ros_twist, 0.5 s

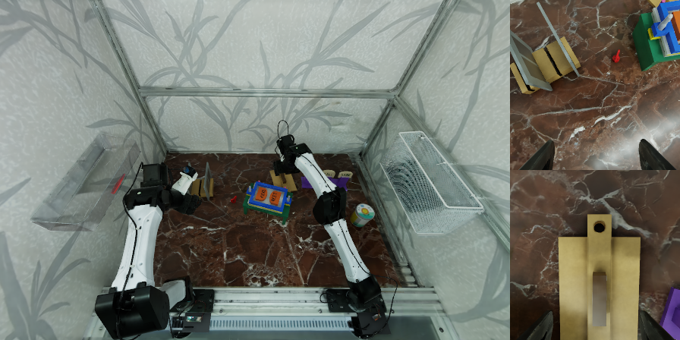R 545 -89 79, 36 6 -93, 17 -98 0, 72. L 288 294 232, 52 -25 -82, -44 -90 0, 72. Camera -115 62 886, 64 -1 -77, 0 -100 1

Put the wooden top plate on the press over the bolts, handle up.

right_twist: {linear: {x: -0.002, y: 0.000, z: -0.007}, angular: {x: -0.01, y: 0.02, z: 0.00}}
right_gripper: {position: 0.072}
left_twist: {linear: {x: 0.000, y: 0.000, z: 0.000}, angular: {x: 0.00, y: 0.00, z: 0.00}}
left_gripper: {position: 0.072}
